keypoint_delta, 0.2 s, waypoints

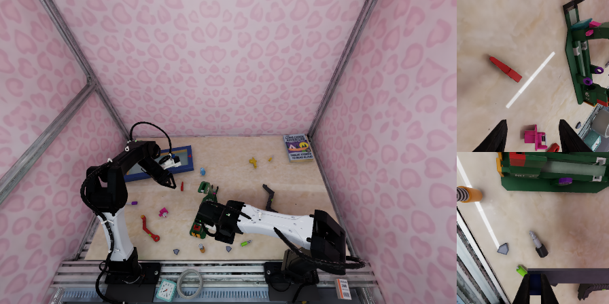R -23 769 248, -7 97 21, 25 -19 95, 11. L -289 797 465, 48 85 -20, 65 -50 -58, 55. Camera 884, -1 77 64, 100 2 0

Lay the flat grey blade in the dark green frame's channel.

R473500507515498520512500497 L500500500500499500500500500
